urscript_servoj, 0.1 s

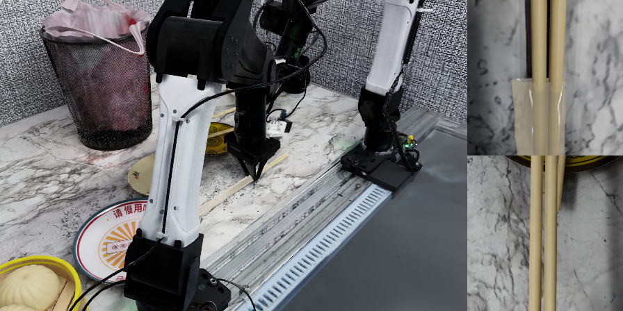R joints -3 90 57 -54 -25 -83, 272 -250 85, 8 41 -91, 98 -18 0, 9. L joints -66 117 77 -47 3 23, 148 -43 14, -1 -7 -100, -100 0 1, 14. Camera -282 464 516, 57 -60 -57, -72 -69 0
servoj([-0.0564, 1.5693, 0.9884, -0.9430, -0.4414, -1.4402]) # right
rq_move(231) # right
servoj([-1.1506, 2.0365, 1.3408, -0.8201, 0.0486, 0.4063]) # left
rq_move(216) # left

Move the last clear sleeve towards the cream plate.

rq_move(255) # right
servoj([-1.1512, 2.0237, 1.3416, -0.8019, 0.0698, 0.4144]) # left
rq_move(162) # left
